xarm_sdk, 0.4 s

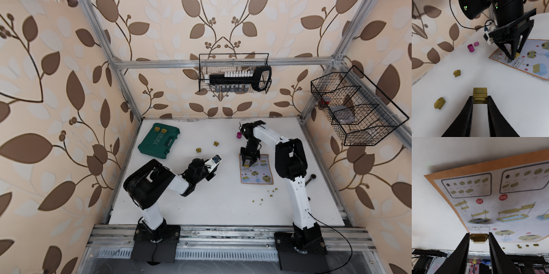R 365 -114 32, -30 11 -95, -14 -99 -6, 32. L 334 61 81, 73 -54 -42, -68 -66 -32, 25. Camera -135 51 881, 63 7 -78, 7 -100 -4
right.set_servo_cartesian([365.0, -113.6, 32.1, -176.1, 18.3, -7.1])
right.set_gripper_position(288)
left.set_servo_cartesian([334.2, 61.5, 81.3, -142.9, -58.1, -78.5])
left.set_gripper_position(222)

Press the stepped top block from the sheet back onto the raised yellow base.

right.set_servo_cartesian([349.3, -54.2, 90.4, -165.2, 18.8, -24.7])
right.set_gripper_position(0)
left.set_servo_cartesian([334.2, 61.4, 81.4, -142.9, -58.1, -78.5])
left.set_gripper_position(0)
